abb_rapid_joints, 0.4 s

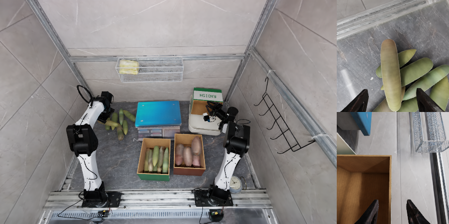R joints -19 127 71 58 -57 -90, 552 -348 178, 79 61 2, -3 1 100, 42. L joints 2 126 113 -63 -22 -65, 485 381 130, 22 38 -90, 93 -37 7, 70. Camera -109 -72 913, 63 1 -78, -1 -100 -2
T_ROB_R: MoveAbsJ [-19.3,126.8,71.0,57.9,-57.3,-89.6], vmax, fine, tool0;
T_ROB_R: g_MoveTo 41.8;
T_ROB_L: MoveAbsJ [1.6,125.8,113.5,-63.4,-22.3,-65.0], vmax, fine, tool0;
T_ROB_L: g_MoveTo 70.2;

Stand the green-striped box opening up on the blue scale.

T_ROB_R: MoveAbsJ [-19.2,126.6,71.1,56.2,-57.0,-90.0], vmax, fine, tool0;
T_ROB_R: g_MoveTo 42.0;
T_ROB_L: MoveAbsJ [1.5,125.5,112.5,-62.6,-22.1,-64.9], vmax, fine, tool0;
T_ROB_L: g_MoveTo 71.1;
